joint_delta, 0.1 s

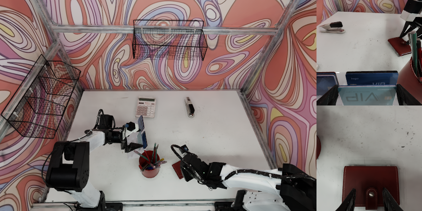R joints 60 75 29 -14 19 27, 189 -88 49, 51 25 -82, 45 -89 2, 39. L joints -2 94 45 -15 63 62, 307 140 115, 17 -90 -40, -98 -18 -1, 85. Camera -115 59 891, 63 -2 -77, -1 -100 1

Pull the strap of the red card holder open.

R491517486531489489499 L511523479518520519496
